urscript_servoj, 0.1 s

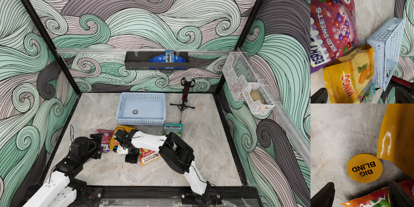R joints 60 121 88 -52 -4 -22, 199 59 36, -1 10 -100, 99 -13 -2, 67. L joints -15 38 18 -16 0 -90, 248 236 126, 78 -21 -59, 57 -15 81, 85. Camera -118 -74 912, 64 1 -77, 1 -100 0
servoj([1.0418, 2.1188, 1.5401, -0.9130, -0.0634, -0.3839]) # right
rq_move(65) # right
servoj([-0.2675, 0.6683, 0.3153, -0.2758, 0.0033, -1.5759]) # left
rq_move(16) # left

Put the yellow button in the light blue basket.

servoj([1.0415, 2.1462, 1.4922, -0.8138, -0.0554, -0.3668]) # right
rq_move(64) # right
rq_move(13) # left
